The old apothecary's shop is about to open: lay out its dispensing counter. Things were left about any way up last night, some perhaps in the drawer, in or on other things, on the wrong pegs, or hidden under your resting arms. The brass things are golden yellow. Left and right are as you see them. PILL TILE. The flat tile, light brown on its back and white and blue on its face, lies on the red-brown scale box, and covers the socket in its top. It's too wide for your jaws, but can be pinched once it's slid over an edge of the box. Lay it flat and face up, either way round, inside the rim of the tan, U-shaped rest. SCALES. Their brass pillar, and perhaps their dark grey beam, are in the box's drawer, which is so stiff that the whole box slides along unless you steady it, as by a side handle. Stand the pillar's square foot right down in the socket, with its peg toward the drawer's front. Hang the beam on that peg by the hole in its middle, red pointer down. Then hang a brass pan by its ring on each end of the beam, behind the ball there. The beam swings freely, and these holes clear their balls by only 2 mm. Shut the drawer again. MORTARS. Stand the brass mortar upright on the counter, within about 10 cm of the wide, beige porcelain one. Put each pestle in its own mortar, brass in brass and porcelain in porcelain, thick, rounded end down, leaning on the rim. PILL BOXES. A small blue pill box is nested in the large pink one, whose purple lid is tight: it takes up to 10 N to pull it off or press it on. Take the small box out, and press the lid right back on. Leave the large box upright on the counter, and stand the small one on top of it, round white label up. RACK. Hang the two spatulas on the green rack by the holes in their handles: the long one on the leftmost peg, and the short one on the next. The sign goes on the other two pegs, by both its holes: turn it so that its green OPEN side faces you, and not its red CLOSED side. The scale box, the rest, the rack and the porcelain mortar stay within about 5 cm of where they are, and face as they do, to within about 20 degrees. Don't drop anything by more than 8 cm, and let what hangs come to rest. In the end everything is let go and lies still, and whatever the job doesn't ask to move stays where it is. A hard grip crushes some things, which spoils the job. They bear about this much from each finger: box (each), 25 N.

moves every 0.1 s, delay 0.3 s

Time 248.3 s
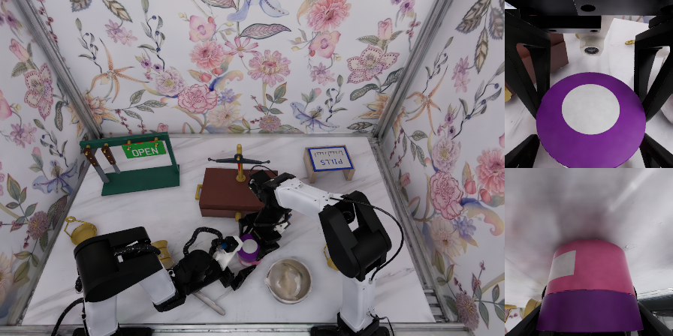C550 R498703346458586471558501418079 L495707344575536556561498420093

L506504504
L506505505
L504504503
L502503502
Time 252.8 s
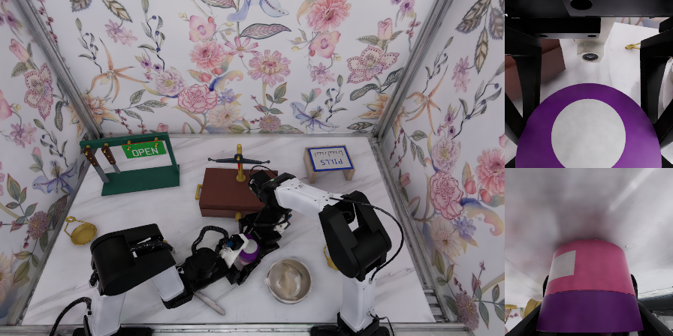C550 R498703346458586471558501418079 L499708347576533556560498420079

R500483500 L499510499497500503500
R500482500 L498510499497499503500
R500478500 L498510499497500503500
R500475500 L498510499497499503500
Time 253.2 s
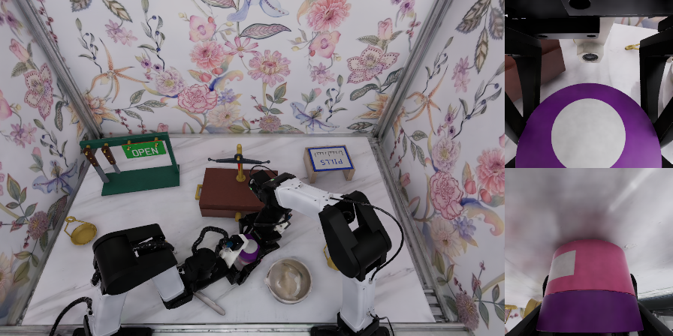C550 R498703346458586471558501418079 L500708347576532556560499420079

R499475500 L497510499497499503500
R498472499 L496507498497499503500
R497469499 L495505499497499503500
R497469499 L496503498497499503500
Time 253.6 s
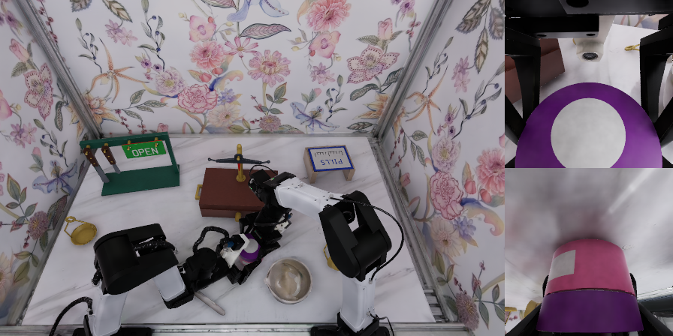C550 R499703346459587471558500418079 L500708347577531556559499420079

R497470499 L496499498498500502500
R497473499501499503500 L496499498
R497476500502499503500 L496500498
R497478501502500503500 L496500498
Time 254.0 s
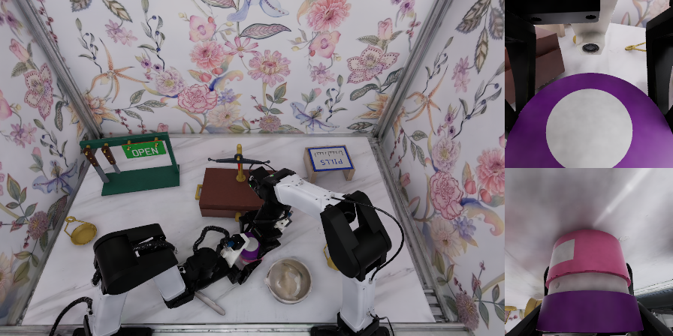C550 R499700346460587470558498418079 L500708347576532556560499420079

R497478502503500504500 L496500498
R497478502503500504500 L496500498
R497478502503500504500 L497500498
R497482502503500503500 L497500498
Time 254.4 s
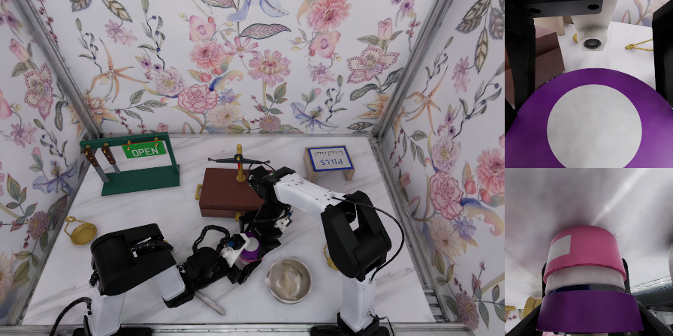C550 R499699346461587469558497418079 L500708347576533556560499420079

R498489502 L497500498
R500497500 L498500499
hold
hold
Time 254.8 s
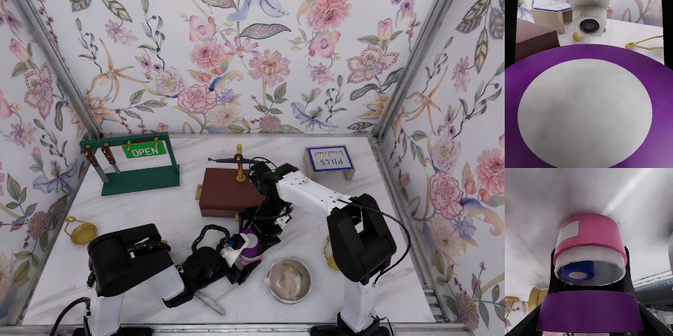C550 R498694346458586471558501418079 L500708347576534556560499420079

hold
hold
hold
hold
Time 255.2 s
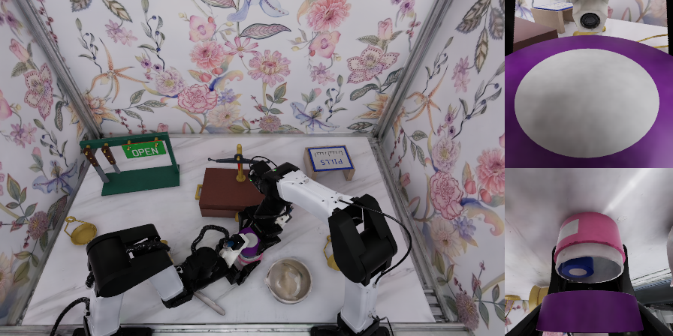C550 R498693346458586471558501418079 L499708346576535556560499420079

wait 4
R511499501500503500500 L500500500500499500516
R522496501500507500500 L500500500500500500516
R535493500500511500500 L496491496501500498509
R543488501500514500500 L495480494503500494500
R542487500500513500500 L490478491503500495500
R542490497499513500500 L489474490503501495500
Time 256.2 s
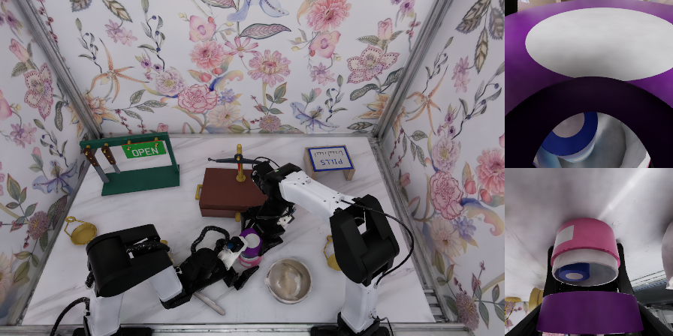C550 R501693346458586472555500416079 L497712345574540554560499420093

R543493494498513499500 L490470489504502495500
R545493493497513499500 L491467489505503495500
R531495493498509499500 L499466495506503493500
R531495493498509499500 L506463500507507496495
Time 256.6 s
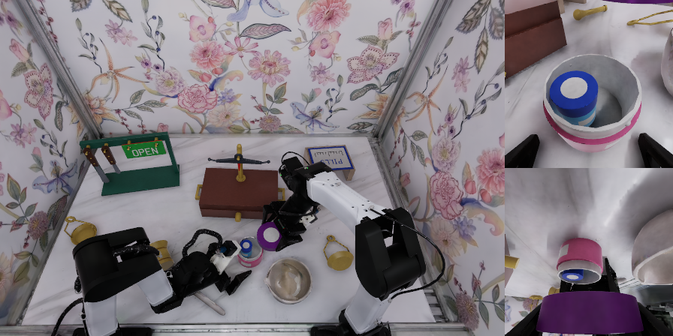C550 R513689348453586481543503410079 L492712342572543554560500420093

R535496493497510499500 L509462501507510499495
R540495493497511499500 L510461500508513501500
R535495493497510499500 L512459499508517504500
R525497491497506500500 L512462498507520508500
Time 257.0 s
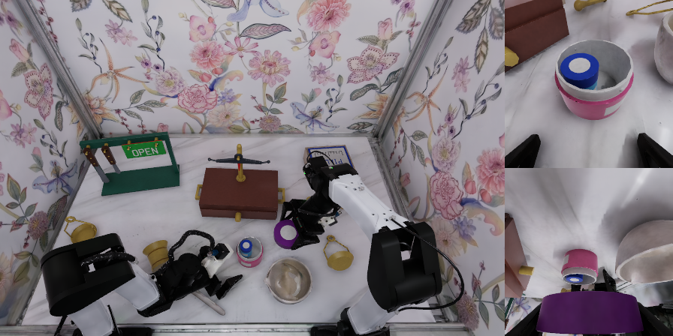C550 R526686348450586488529503404079 L485710338570549552559501419090

R517500490497503499500 L510462497506522511495
R514501490497503499500 L509463495506523513495
R511501491497502499500 L507467493505524514494
R509501492497502499500 L506470492505524515494
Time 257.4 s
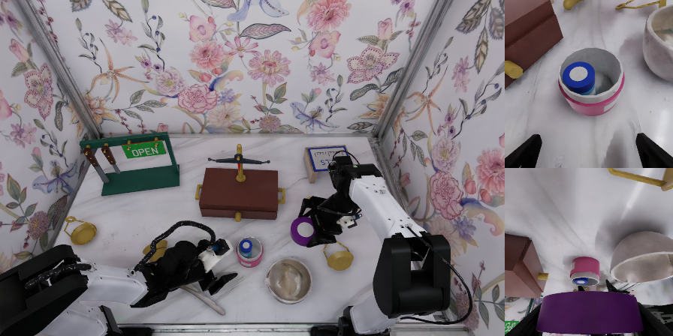C550 R536684349449586494518503402079 L483705338570555545550506414089

R507502493 L507470494505524515494
R505502493 L508469496505524514494
R504502494 L511469499506524513494
R503502494 L512475501505523513494
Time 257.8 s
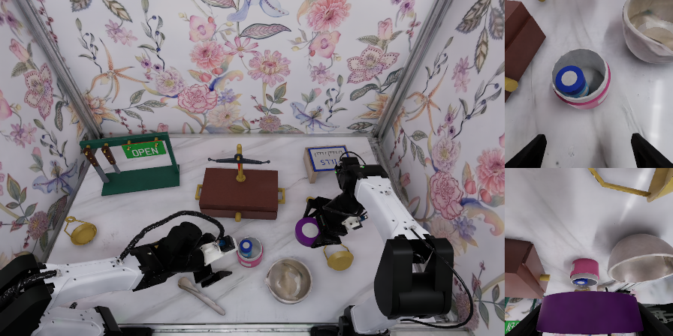C550 R539683348449586494515503401079 L482699336564571530529513405079

R503502494 L513480502504523514494
R503502494 L514480504504523514494
R503502495 L518480507505523513494
R502502496 L519481508505523513494
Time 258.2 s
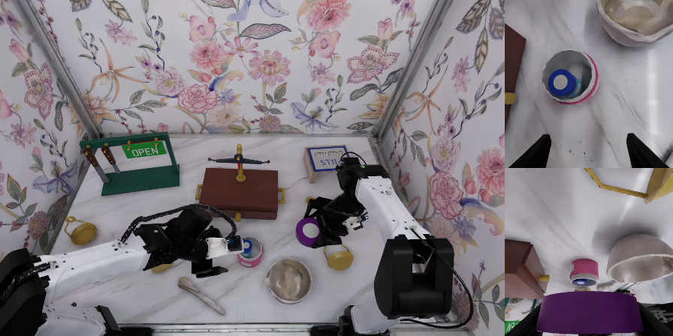C550 R539683348449586494515502401079 L483695336555581519509516402071

R502502497 L520485510506523513494
R501502498 L522487510506523514494
R501501499 L523489512506523514494
L524490514506522514495
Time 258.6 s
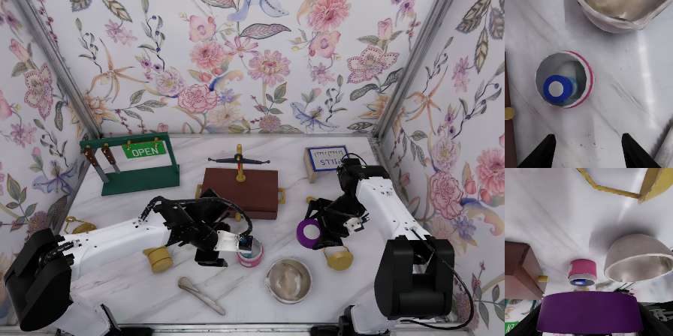C550 R540683347449586493515501401079 L484693337540591507488513402062

L523491514505522514494
L522492514505522515495
L521493512505521515494
L519495511505520514495
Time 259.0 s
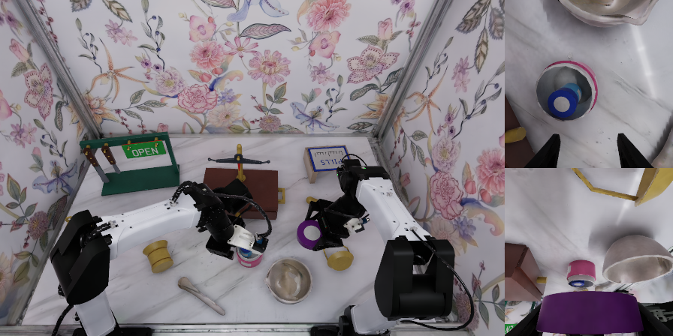C550 R540684347450586493515500401079 L490693341521598500463507407053

L514500507504516510500
L509502504503512506500
L508503503503508502500
L512500504504506499500
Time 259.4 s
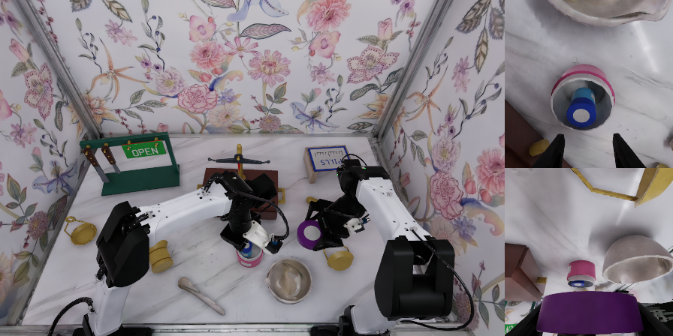C550 R540684347450586493515500401079 L496694345504600499447501415045

L516499505505505496500
L517500505505504495500
L517501505504504495500
L517504505504504494500
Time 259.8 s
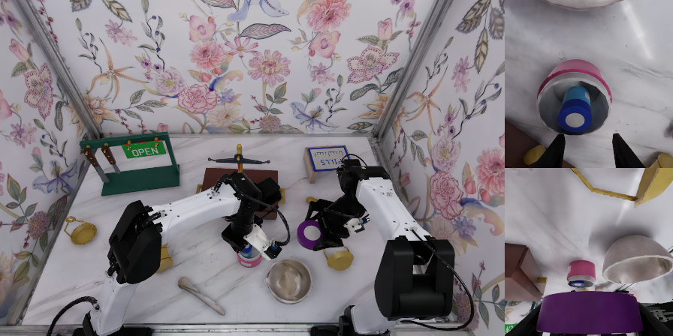C550 R540684347450586493515500401079 L494698345495600497442495419045

L517504504504503495500
L517502504504503494500
L518500504504503494500
L517499504504503494500
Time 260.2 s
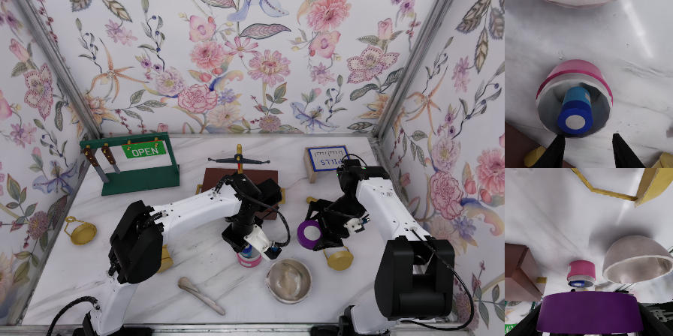C550 R540684347450586493515500401079 L494698345495600497441495419045

L517499504504503494500
L517499504504503495500
L514499503503503495500
L510498503503502497500
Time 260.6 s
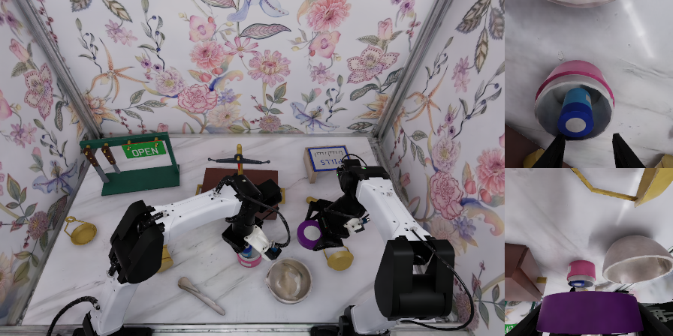C550 R540684347450586493515500401079 L494699345495600498441495419045

L507497503502501497500
L504497503
L502497502
L501497501
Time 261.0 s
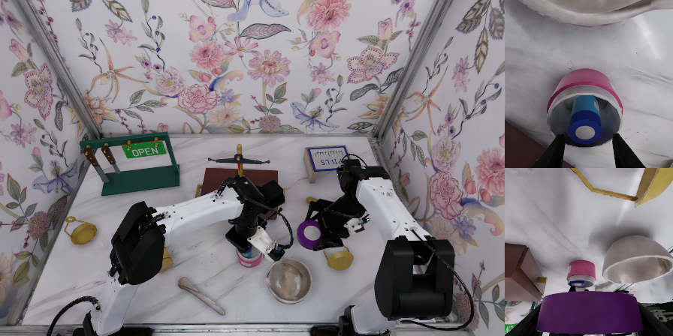C550 R540684347450586493515500401079 L497699346498600500439499421045

L501497501
L501498500
L500498500
hold
hold
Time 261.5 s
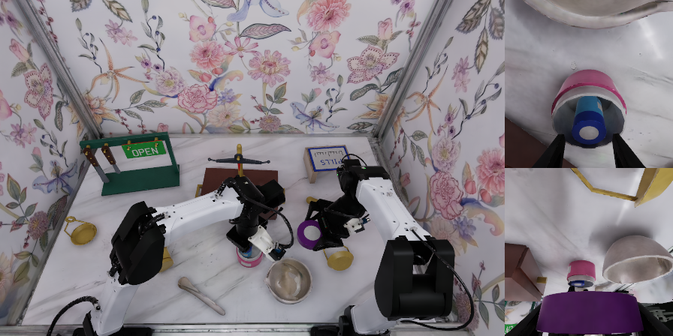C550 R540684347450586493515500401079 L498699346499600501439500421045

L500500499
L501500498
L502502498
L502503497
L502504497
L501506498
L500507498
L499509498
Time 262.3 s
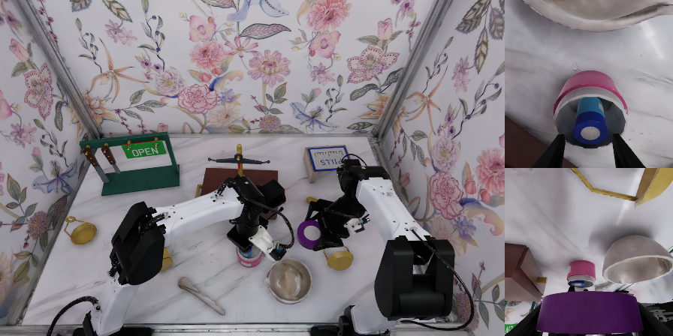C550 R540684347450586493515500401079 L499699346500600501438501421045

L497510497
L497512496
L497510496
L497508497
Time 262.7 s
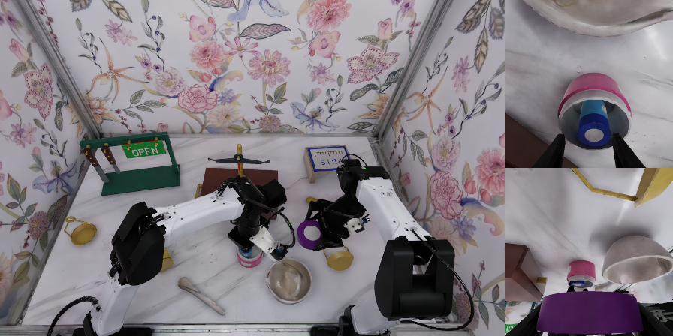C550 R540684347450586493515500401079 L500699346501600502438502421045

L497507497
L497507497
L497507496
L497507496
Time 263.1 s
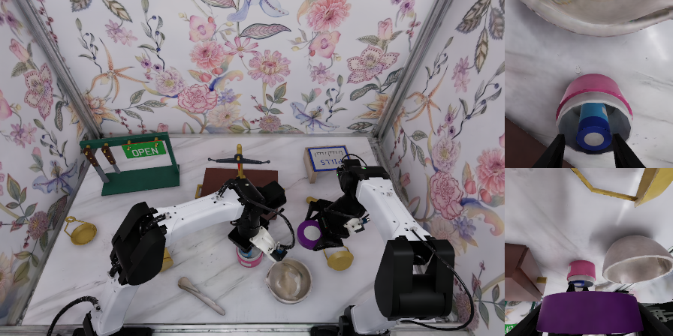C550 R540684347450586493515500401079 L499700346501600502438503421045

L497506497
L498504498
L499503499
L500502499
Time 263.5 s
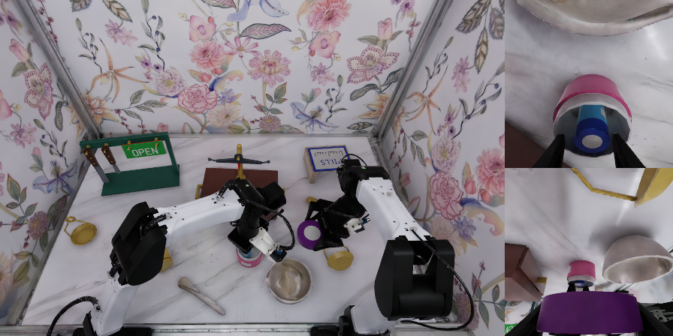C550 R540684347450586493515500401079 L499701346500600502438502421045

hold
hold
hold
hold
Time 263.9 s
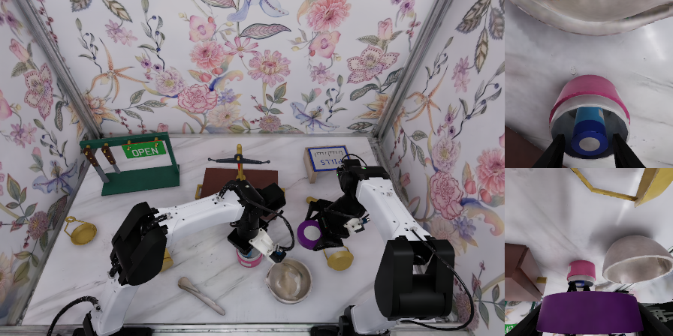C550 R540684347450586493515500401079 L499702346500600501439501421045

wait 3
L499501501
L499503501500499500500
L498504502500499501495
L498505502500499501495
L497506503500499500495
L497505504
L497504504
L498501504
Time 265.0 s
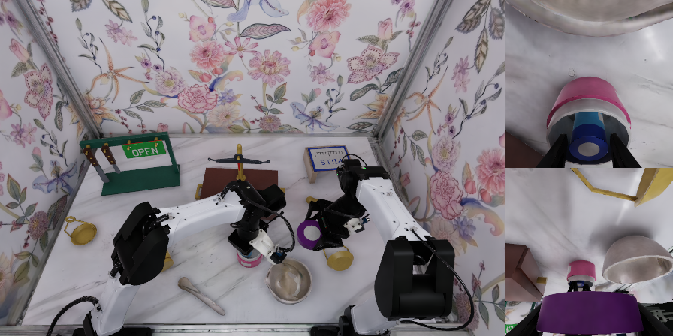C550 R540684347450586493515500401079 L499703345499600501439500421040

L498500504
L498500503
L498499503
L498499503
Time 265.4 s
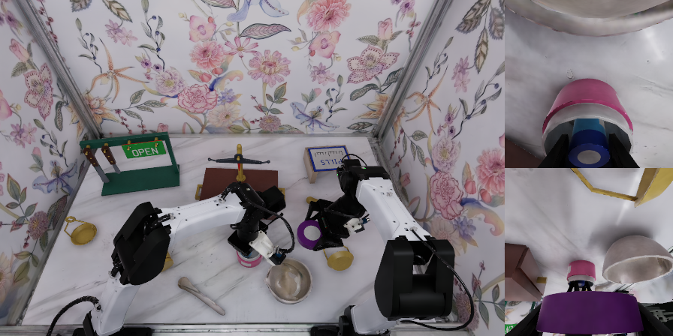C550 R540684347450586493515500401079 L498705345499600501439500421038

L498499503
L498498503
L499498502
L500498500
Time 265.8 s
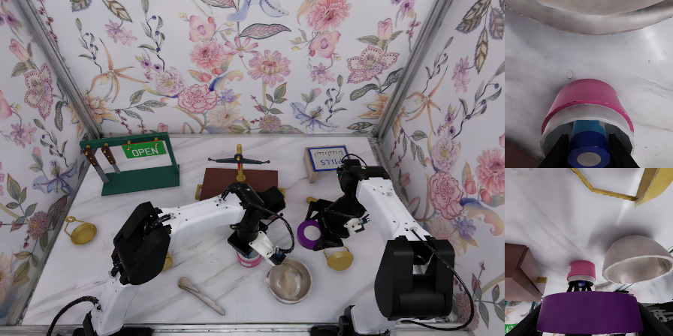C550 R540684347450586493515500401079 L498705346499600501439500421038

L500498500
L500498500500501500495
L500498500500501500495
L500498500500501500495
L500498500500500500495
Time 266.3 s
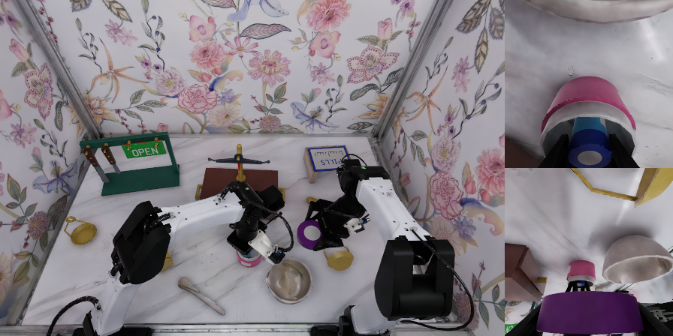C550 R540684347450586493515500401079 L498705346499600501440500420037

L500498500500500500495
L500498500500500500507
L500498500
L500498500
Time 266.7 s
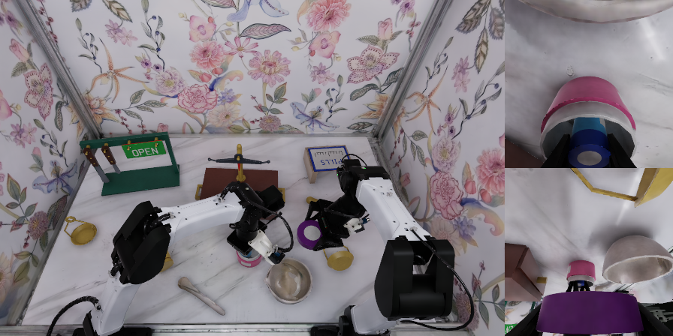C550 R540684347450586493515500401079 L498705346499600501439500421035

L500498500
L500498500
L501498500
L501498500
L501498500
L502498501
L502499501
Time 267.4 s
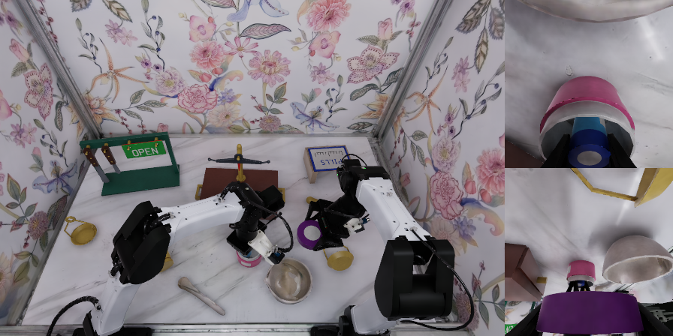C550 R540684347450586493515500401079 L497705346499600500439500421035

hold
hold
hold
hold
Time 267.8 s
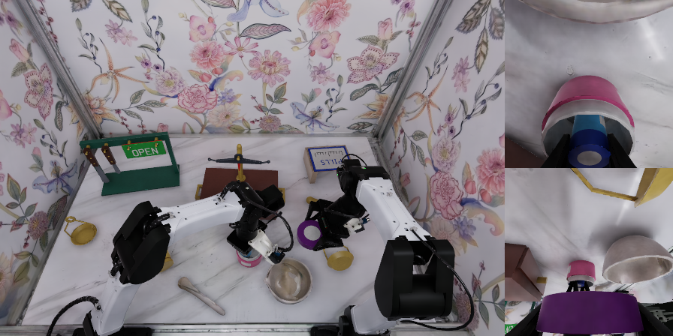C550 R540684347450586493515500401079 L498705346499600501439500421035

L502497498
L504493496
L506486495
L505481495
L504474493
L501471492
L497469491
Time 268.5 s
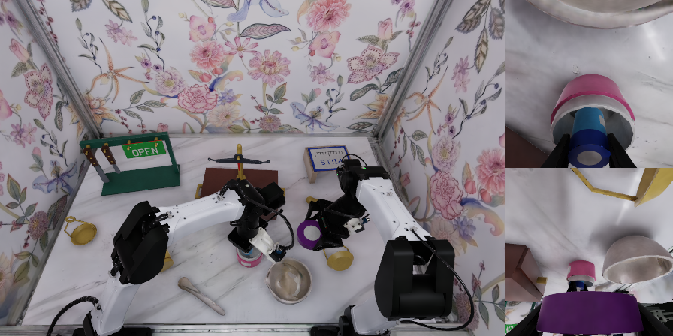C550 R540684347450586493515500401079 L499703347500600501439501421035

L493469489498499503500
L479480482498499504500
L467489475498499504500
L466494476498499503500
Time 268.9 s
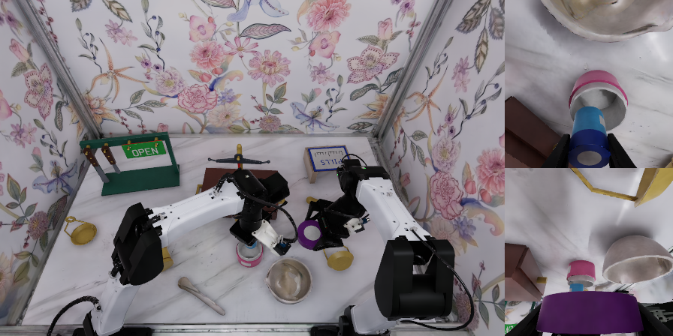C550 R540684347450586493515500401079 L501691347502600503439504421035

L467494478
L469496481501498498500
L472500483
R491502500500497501500 L473499484
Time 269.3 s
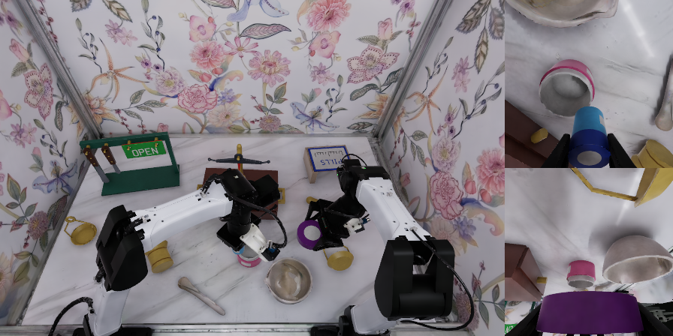C550 R540684347450586493515500401079 L492687340498600500439498421035

R483504500500494501500 L472499485502498498500
R481504500500494501500 L473501486
R472508500499492501500 L480500490
R465510501499491501500 L487501495
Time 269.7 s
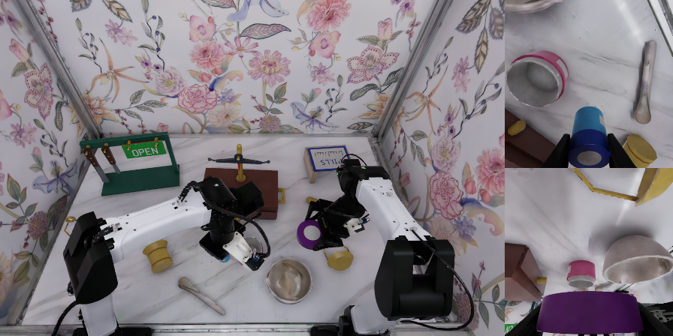C550 R539684347450586493516501401079 L482686333498600500439499421035

R464511501498490501500 L490504497
R462511503499490501500 L490505497
R460510505499490501500 L491503497
R458510504499490501500 L492503497
